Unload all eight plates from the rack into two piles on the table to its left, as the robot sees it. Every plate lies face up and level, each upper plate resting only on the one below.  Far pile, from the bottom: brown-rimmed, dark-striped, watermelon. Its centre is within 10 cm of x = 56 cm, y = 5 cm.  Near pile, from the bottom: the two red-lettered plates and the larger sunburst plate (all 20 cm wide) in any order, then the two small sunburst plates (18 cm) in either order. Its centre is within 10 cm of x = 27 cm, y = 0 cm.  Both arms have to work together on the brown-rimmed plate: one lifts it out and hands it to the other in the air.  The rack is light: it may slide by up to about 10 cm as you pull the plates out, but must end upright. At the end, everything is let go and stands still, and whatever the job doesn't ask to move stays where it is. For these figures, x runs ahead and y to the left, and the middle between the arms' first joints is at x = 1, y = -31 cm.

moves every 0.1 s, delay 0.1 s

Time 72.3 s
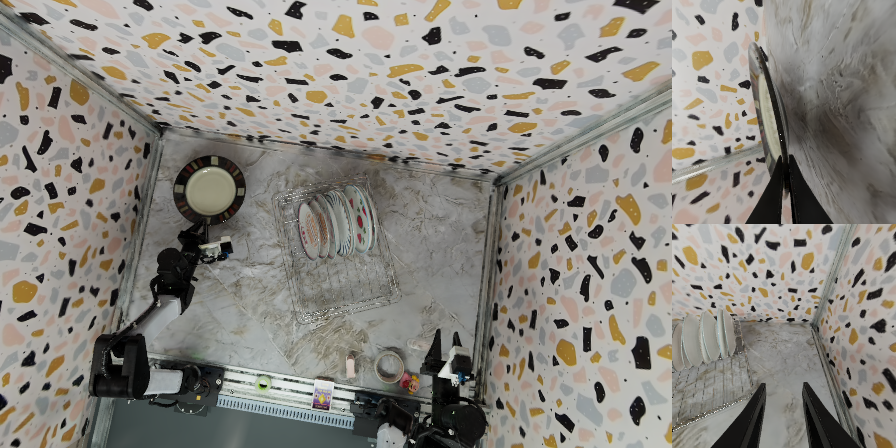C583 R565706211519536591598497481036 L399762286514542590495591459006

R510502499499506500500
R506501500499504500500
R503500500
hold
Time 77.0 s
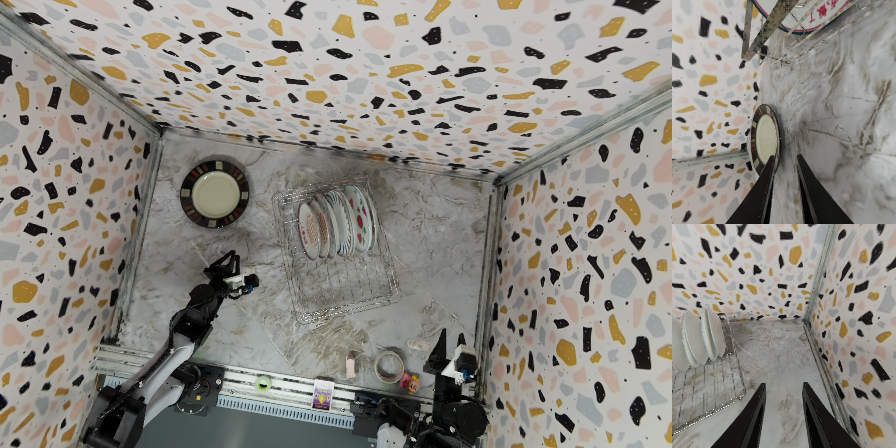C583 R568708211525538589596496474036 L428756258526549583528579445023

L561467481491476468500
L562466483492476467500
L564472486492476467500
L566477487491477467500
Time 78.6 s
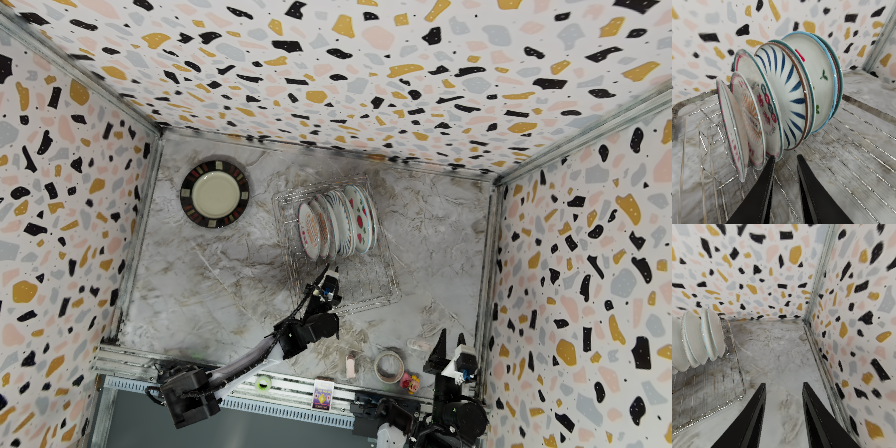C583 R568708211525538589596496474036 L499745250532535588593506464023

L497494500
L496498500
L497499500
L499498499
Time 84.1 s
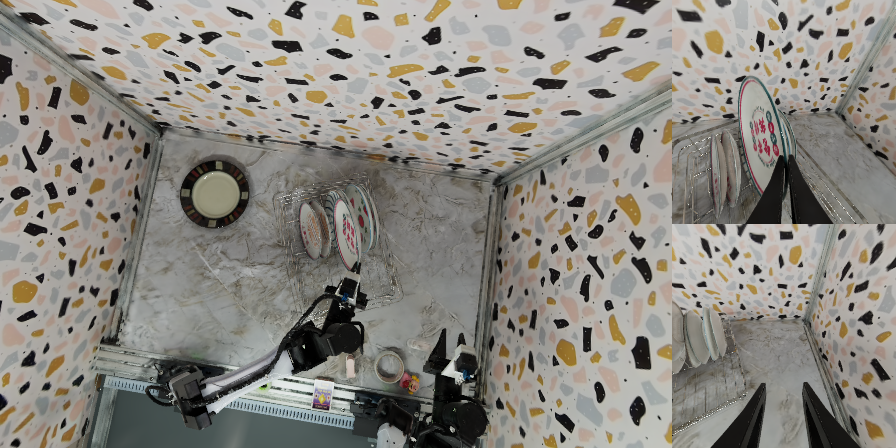C583 R568708211525538589596496474036 L517709248536522590593491465005

L443475448501495523496
L418490461502491528496
L399503473502489531496
L393510480503489532496
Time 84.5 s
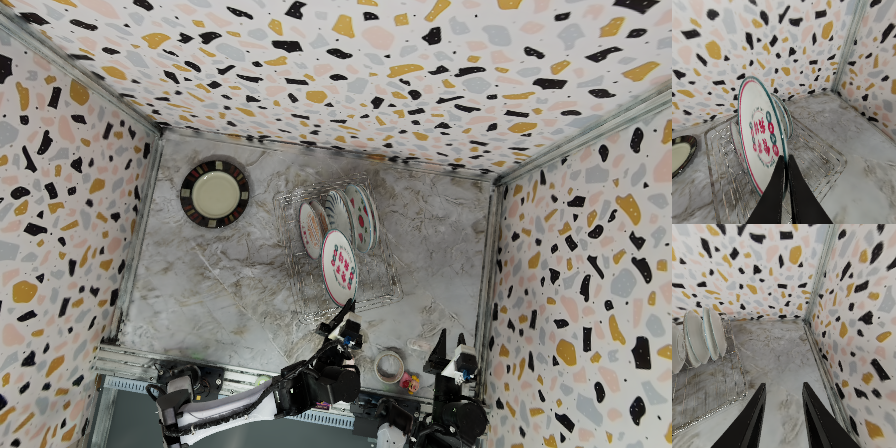C583 R568708211525538589596496474036 L507708228535534587591512459005

L395517484502490531496
L397523486502491531496
L399526488502491531496
L400528489502492531496
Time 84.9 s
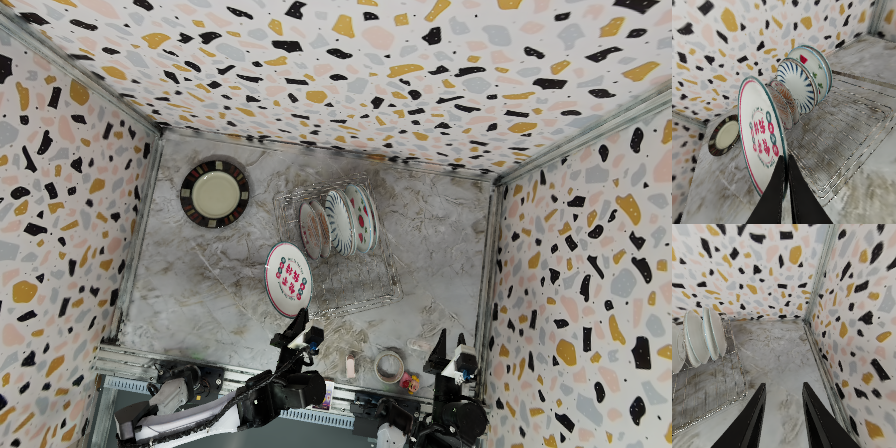C583 R568708211525538589596496474036 L475721221516550585581543460005

L401529491502492531496
L401530492502493532496
L402533495501493532496
L403536496500494533496
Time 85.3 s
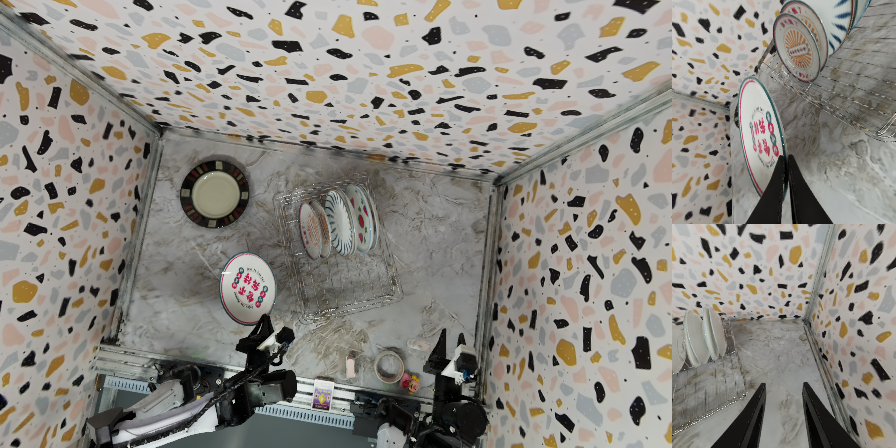C583 R568708211525538589596496474036 L447736216497558581566562458005

L407540496498495534496
L411543495496497535496
L421544495494498534496
L430543495493499533496
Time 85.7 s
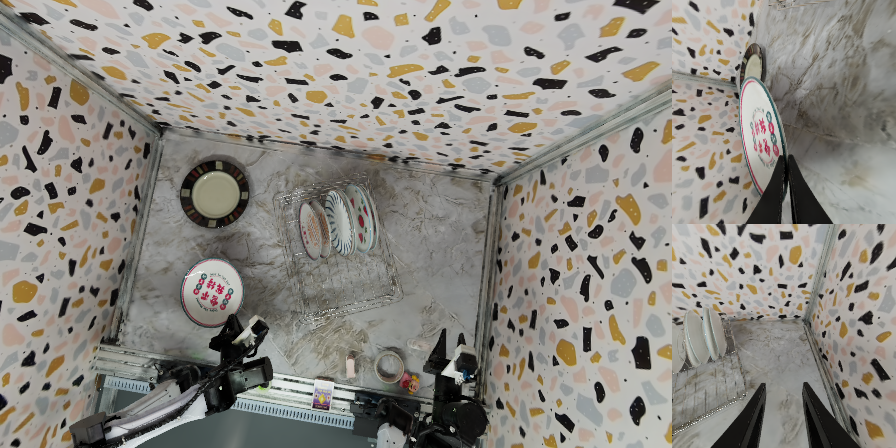C583 R568708211525538589596496474036 L424751214478562576550573455005

L451531498496501526496
L466521501498502521496
L480507503501502515496
L485498505503502511496
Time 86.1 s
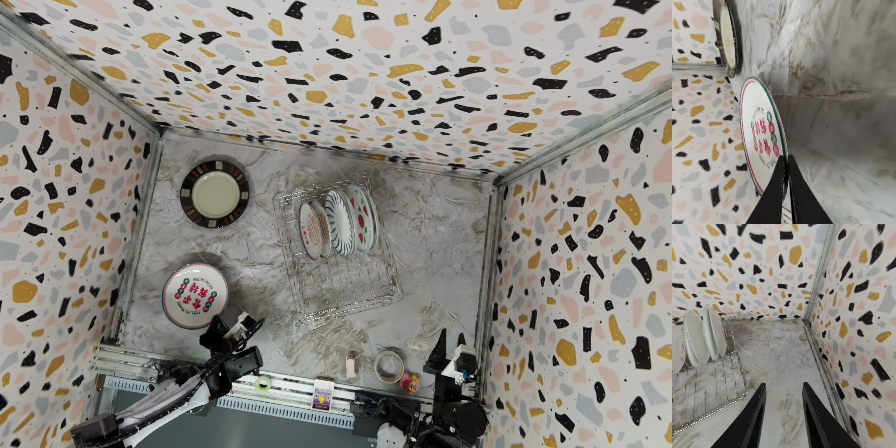C583 R568708211525538589596496474036 L410765211465564568536577447005

L486492504505502510496
L485491503505502510496
L483491502505501511496
L483491502505501511496
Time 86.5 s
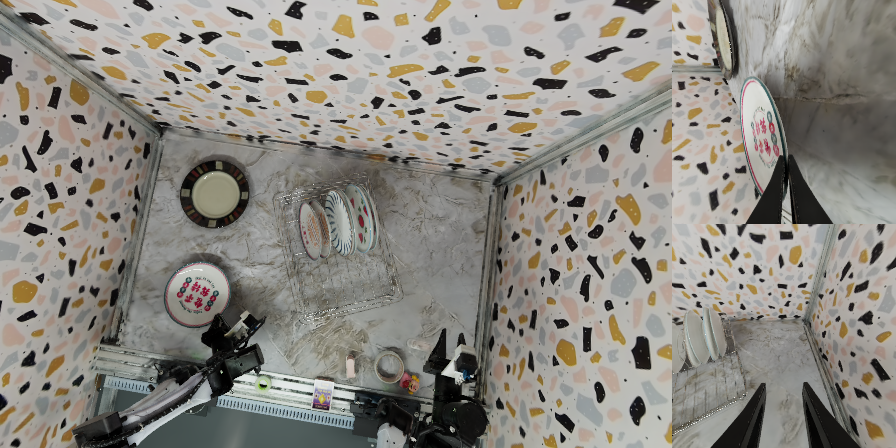C583 R568708211525538589596496474036 L411766212465564568536576446005

L484490503505501510496
L487489504506501509496
L491489505506501507496
L495490505506501504496
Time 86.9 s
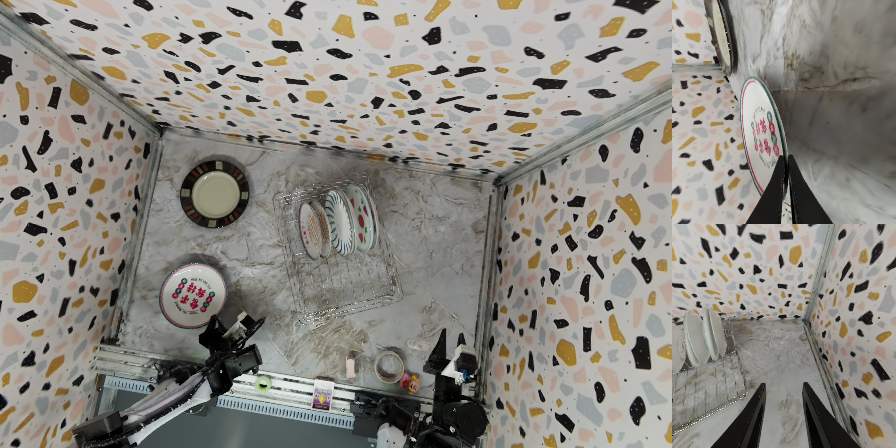C583 R568708211525538589596496474036 L408766211462562568531578446005

L497492504505501502496
L499495503503500501496
L500498502
hold
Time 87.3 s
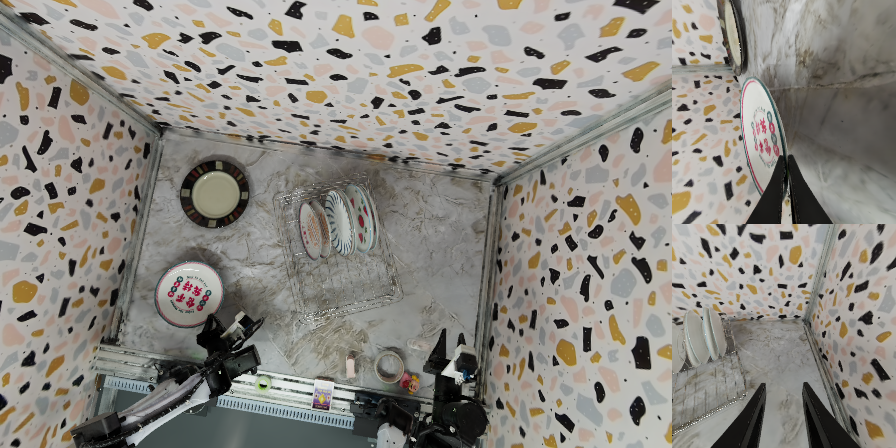C583 R568708211525538589596496474036 L406763212460558571528581449005

hold
hold
hold
hold
hold
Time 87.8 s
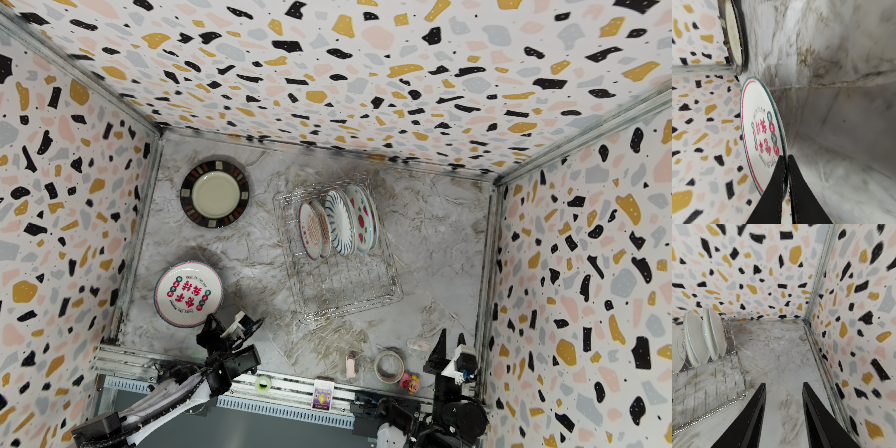C583 R568708211525538589596496474036 L406763213460558571527582449005

L502500500
L502500500
L502500500
L502500500
L502500500
L502500500
L506501502501498497496
L509502505503497495496
L517506509506493490496
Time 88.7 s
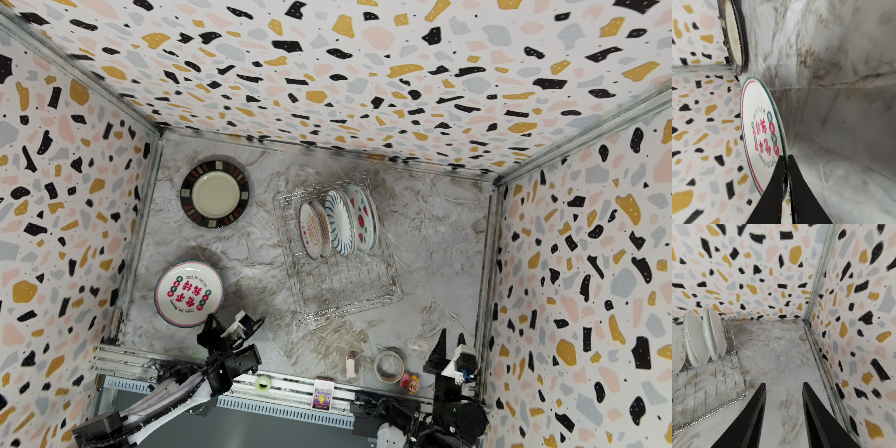C583 R568708211525538589596496474036 L407763213460558571527582449005

L523508513510490486496
L521515512510490486496
L516520510509492487496
L508521506507494491496
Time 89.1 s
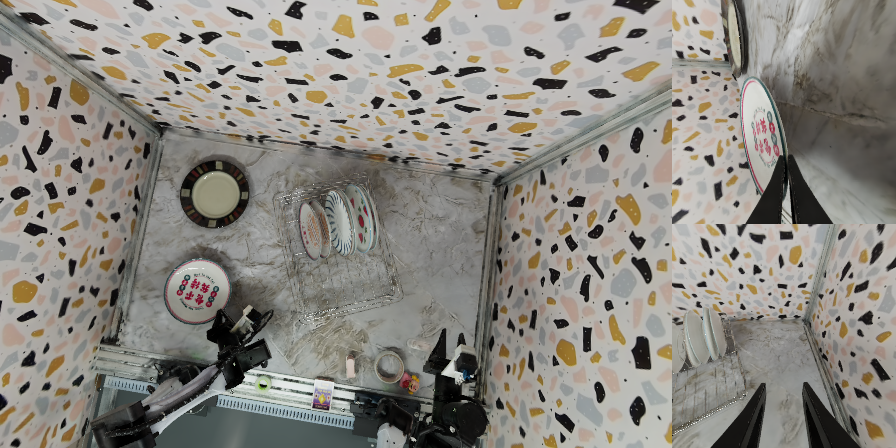C583 R568708211525538589596496474036 L413767216459558571537581455005

L503520504505496494496
L499515502504498496496
L497511501504499497496
L497511498501498497496
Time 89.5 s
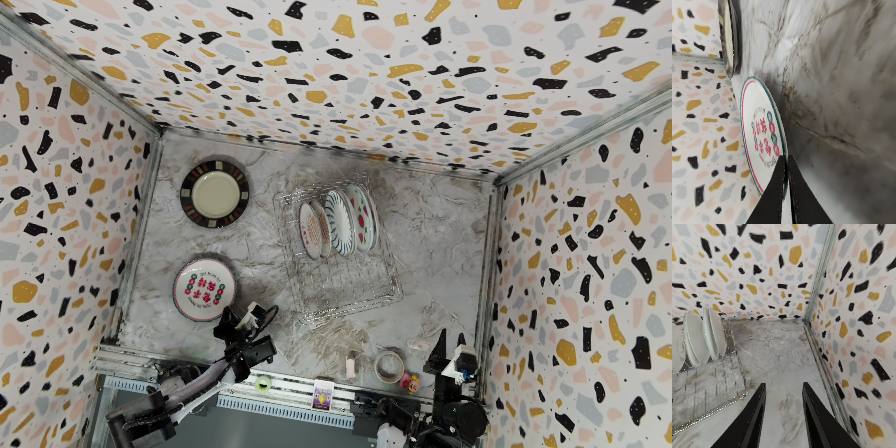C583 R568708211525538589596496474036 L415773217461558571544580459005

L498513495497497496496
L496511494497498497514
L496510494497498497507
L496510494497498497505
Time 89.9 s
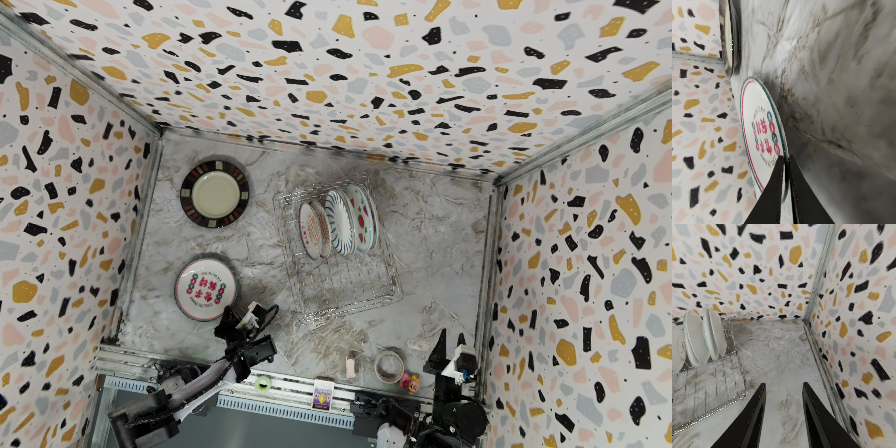C583 R568708211525538589596496474036 L416774217461557572544581461011

L497511493496498496500
L496511493496498497500
L496511493496498497500
L497510493496498497500
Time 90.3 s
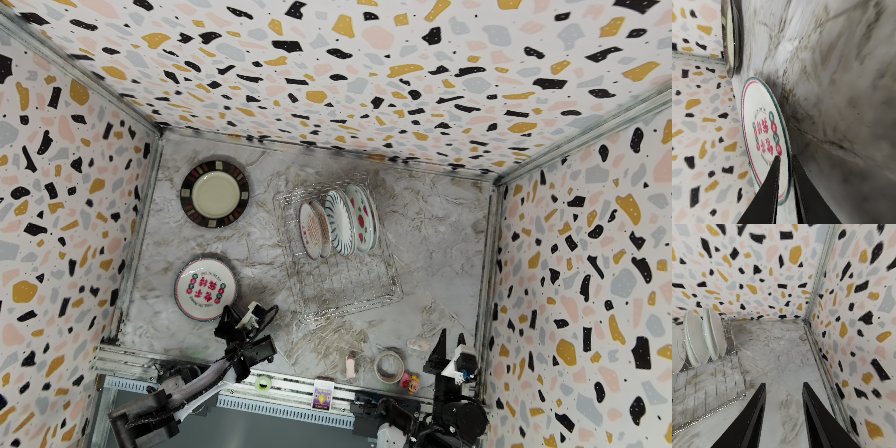C583 R568708211525538589596496474036 L415774217460557572544581461013

L500505490496498497508
L504500488496498497508
L508492479496499499519
L513484472496499500515
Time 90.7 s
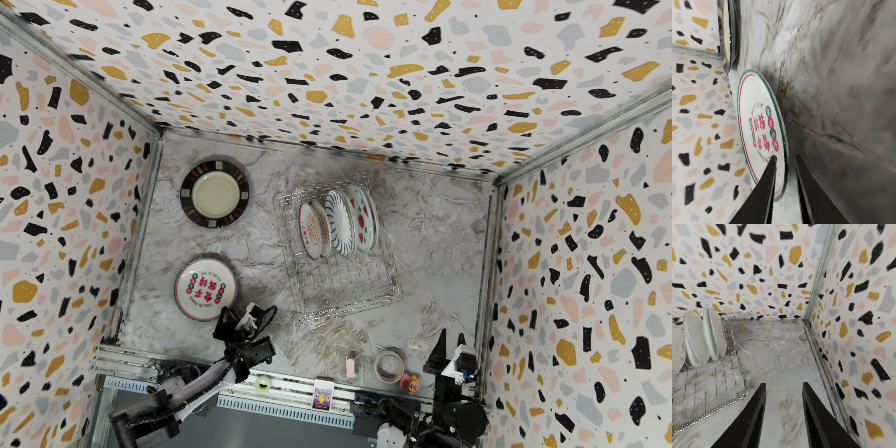C583 R568708211525538589596496474036 L415774215460558571546580461023

L514481475497499498508
L508481480497497498500
L514471486497499494500
L529458490497502488500
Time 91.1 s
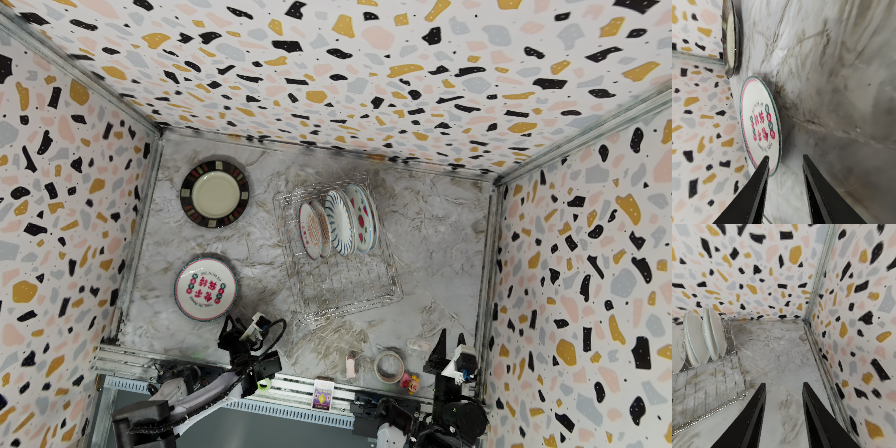C583 R568708211525538589596496474036 L421770210463560571548578460034

L551448499499506481489
L562445507500507479489
L567452515500509481492
L571458520500510482500
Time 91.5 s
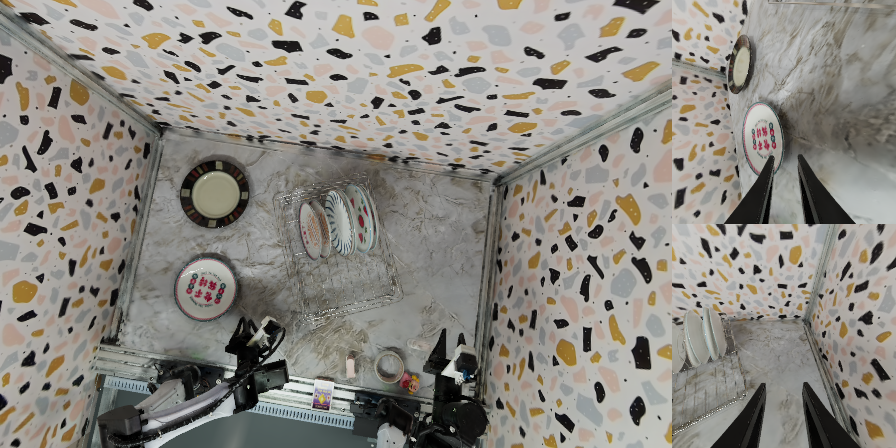C583 R568708211525538589596496474036 L438754211480564574564566460024

L576466526501511481500
L581471531502511481500
L585477534503511480500
L589478535504512478500
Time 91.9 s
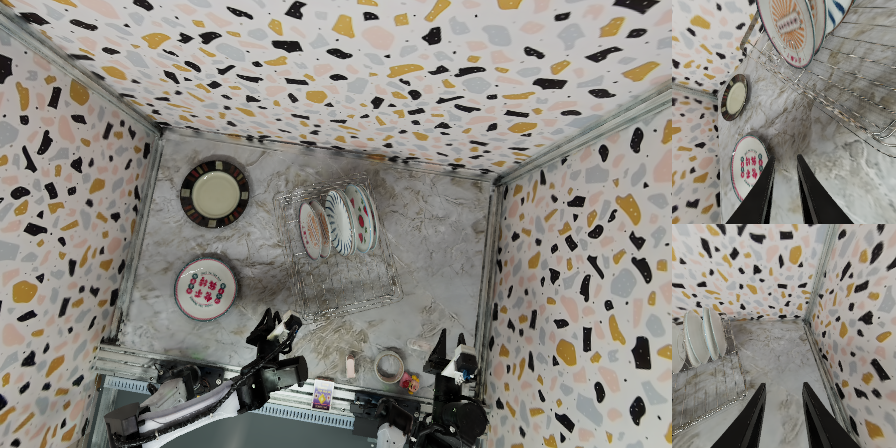C583 R568708211525538589596496474036 L459743220498564577573554457023

L591482538505512476500
L592484540506512474500
L592493542506512472500
L592500543507512471500
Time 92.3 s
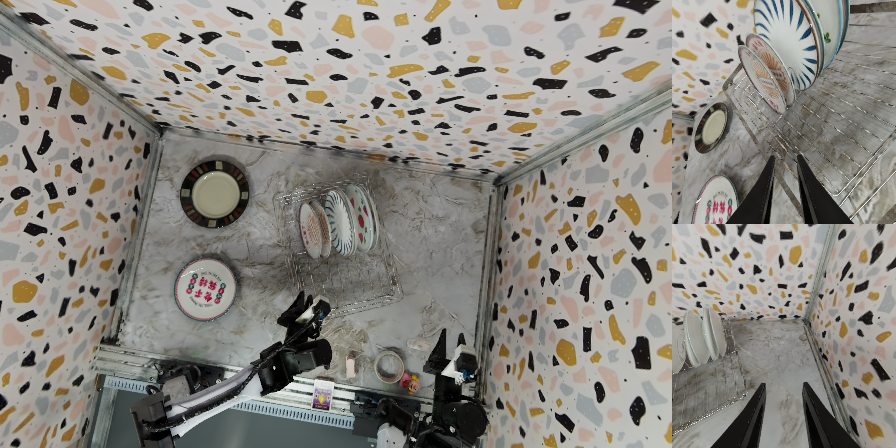C583 R568708211525538589596496474036 L483742232515559579579541454023

L581506541507512472500
L571508539508512474500
L550499533507510479500
L537489530506508482500
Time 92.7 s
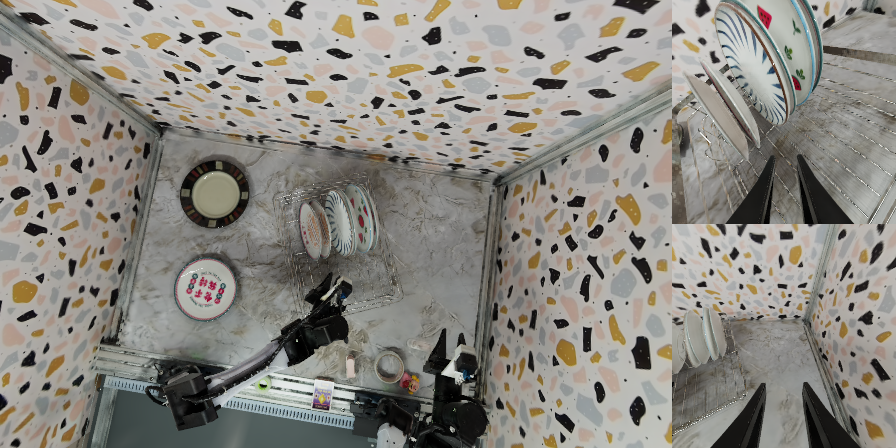C583 R568708211525538589596496474036 L502754245531552580583526450023

L527479522506507486500
L522477517505506489500
L519482509504506492500
L518487505503506494500
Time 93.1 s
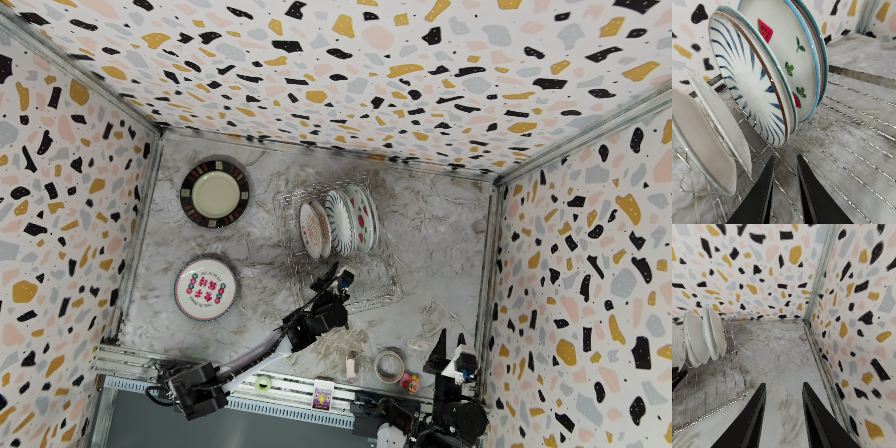C583 R568708211525538589596496474036 L505752251536548580584521450023

L516489503503506495500
L515490503503505496500
L514490503503505496500
L513490503503504496500
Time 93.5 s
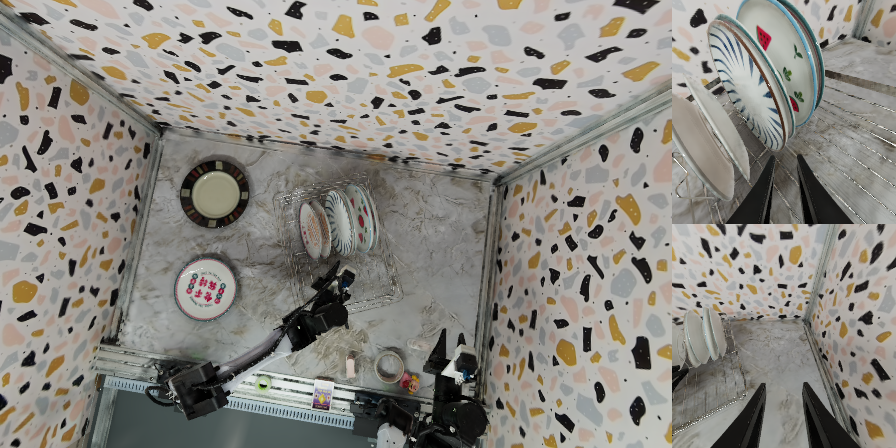C583 R568708211525538589596496474036 L506751251538547580584520449023

L511491502502504497500
L508492502502502497500
L504495501
L501499500
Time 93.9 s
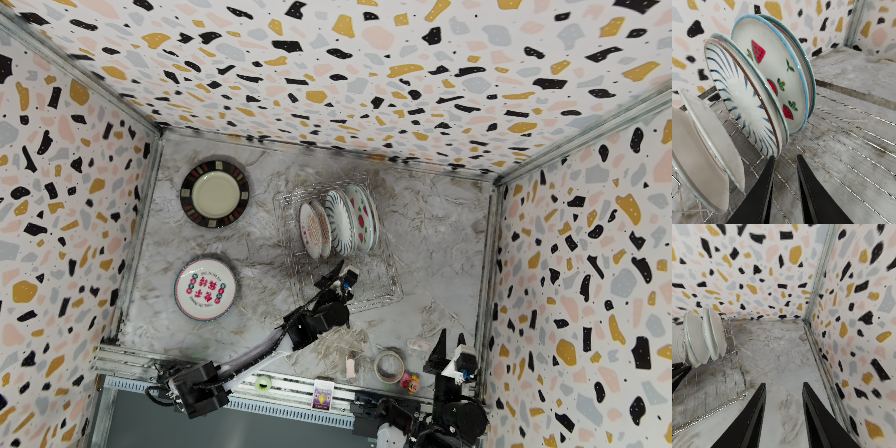C583 R568708211525538589596496474036 L509749251542544580583519447023

L500501500
L499502500
L499503500
L499502499
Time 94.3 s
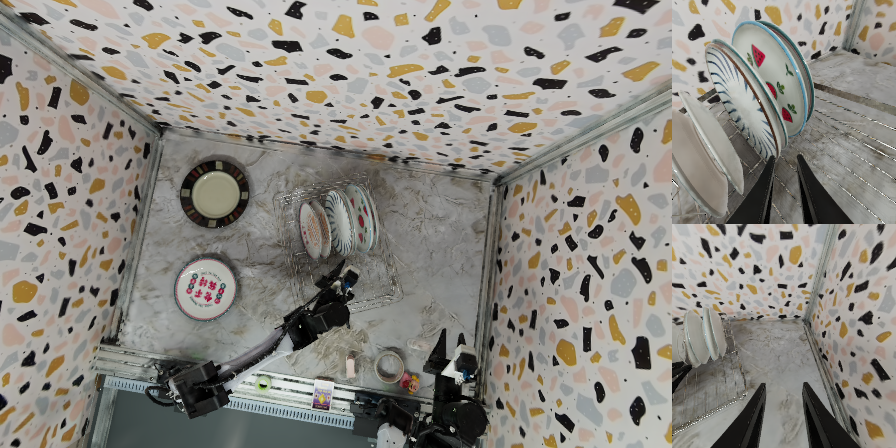C583 R568708211525538589596496474036 L510749252542543580583518447023

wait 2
L496503506499501501500
L494505512499501502500
L497507516
L502508516
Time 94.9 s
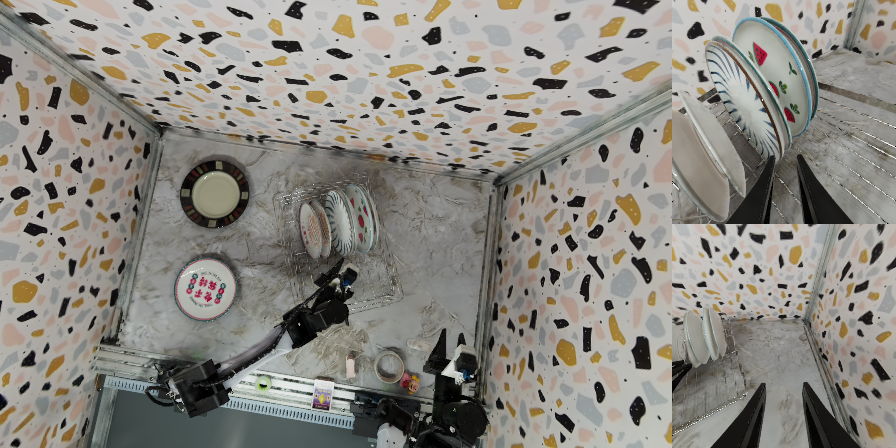C583 R568708211525538589596496474036 L508749254542544580583518447023

L501506513
L497502511
L500500509
L506502507
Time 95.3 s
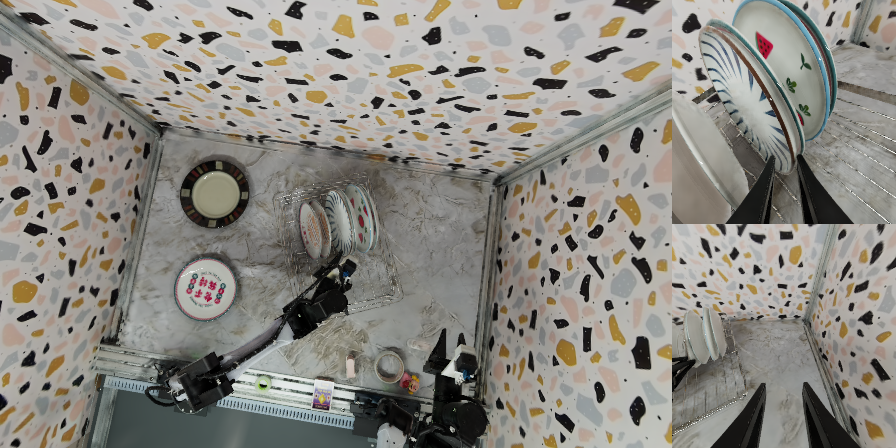C583 R568708211525538589596496474036 L508752258542545579582519446023

L506501506
L503501504
hold
L502499500
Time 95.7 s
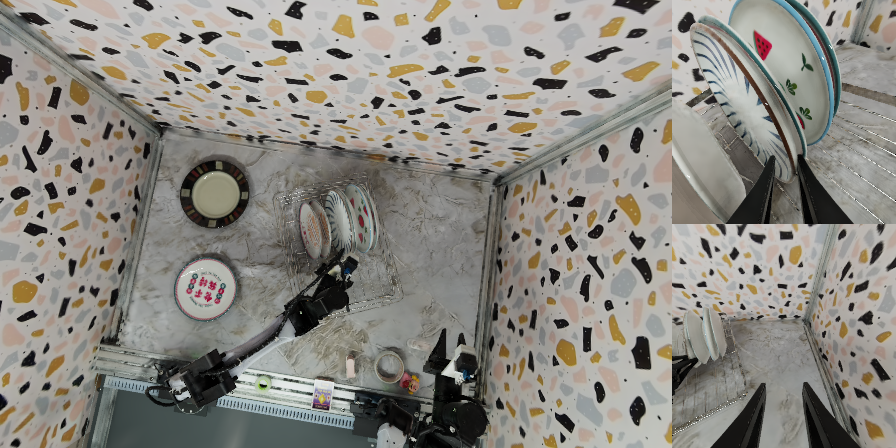C583 R568708211525538589596496474036 L509753260542545579582519446022

L502499500
L502499500
L502499500
L502499500
L502499500
L502499500
L502499500
hold
L501499499
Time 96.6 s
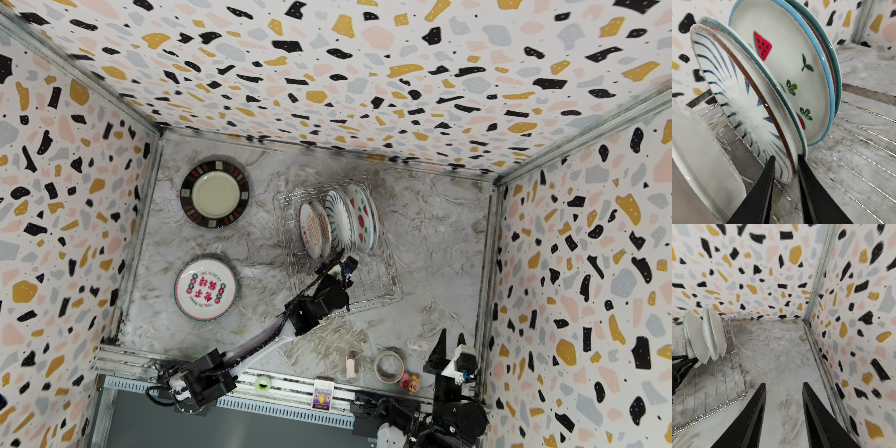C583 R568708211525538589596496474036 L509753260541545579582520446022

L504500497500501500487
L507500495500501500487
L505500497500500500485
L502499499500499500492
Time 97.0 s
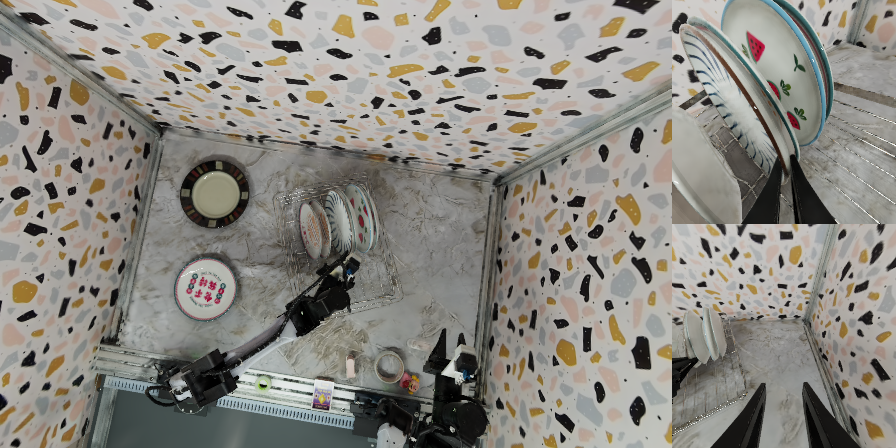C583 R568708211525538589596496474036 L510753259542545578581519445009

L501499499500499500493
L502499499500500499493
L502499499
L501497499501500497493
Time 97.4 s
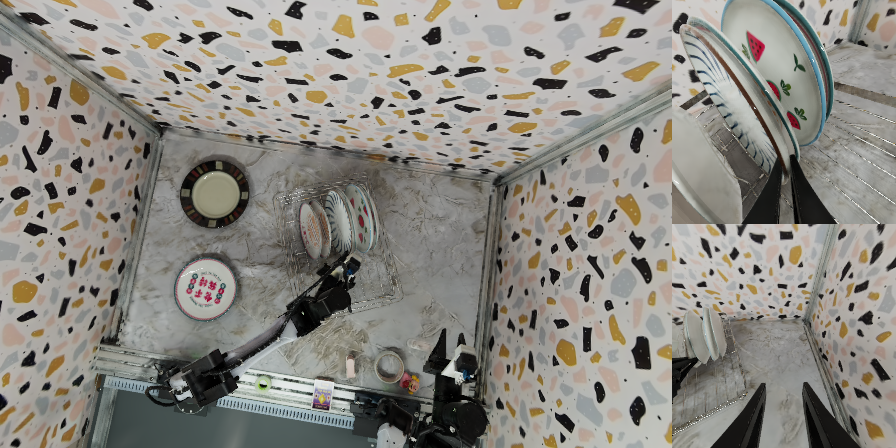C583 R568708211525538589596496474036 L510753259542545579581520445008

L499495498502500495493
L496489498504500489493
L494484498506500483493
L491471498508500479493
L490458499509500477493
L493439500509500476493
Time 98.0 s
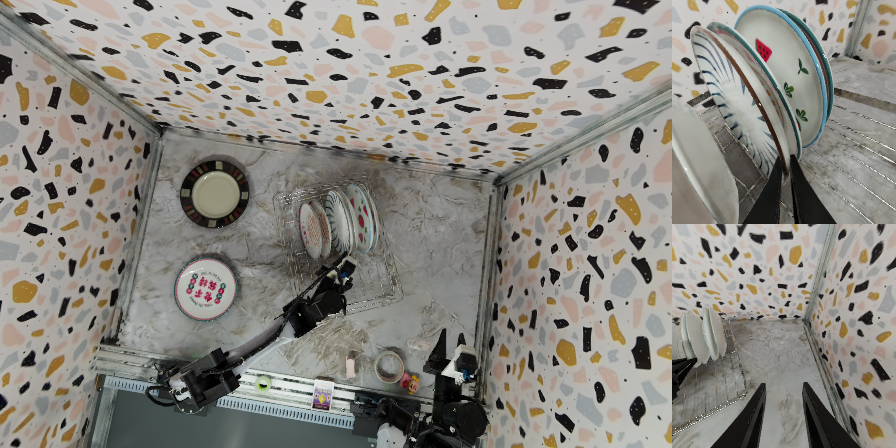C583 R568708211525538589596496474036 L509753259546536581583514446008

L495421501510499475493
L500400503512499477493
L504382503515499478493
L510363504518499482493
